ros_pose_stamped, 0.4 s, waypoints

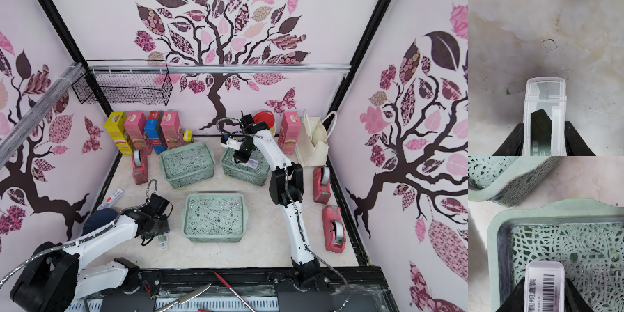R 493 -88 120, 17 35 -92, 93 -37 3, 39. L 194 245 27, 27 6 -96, 30 -95 3, 41. Camera -128 -59 891, 64 -1 -77, -1 -100 0
right_pose: {position: {x: 0.4925, y: -0.0878, z: 0.1202}, orientation: {x: -0.809, y: -0.555, z: -0.170, w: 0.097}}
right_gripper: {position: 0.0387}
left_pose: {position: {x: 0.1944, y: 0.2448, z: 0.0272}, orientation: {x: -0.978, y: -0.152, z: -0.140, w: 0.008}}
left_gripper: {position: 0.0405}

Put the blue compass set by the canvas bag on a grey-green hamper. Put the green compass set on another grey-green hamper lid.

right_pose: {position: {x: 0.4918, y: -0.0847, z: 0.1299}, orientation: {x: -0.805, y: -0.552, z: -0.186, w: 0.112}}
right_gripper: {position: 0.0000}
left_pose: {position: {x: 0.1945, y: 0.2448, z: 0.0273}, orientation: {x: -0.978, y: -0.152, z: -0.140, w: 0.009}}
left_gripper: {position: 0.0000}
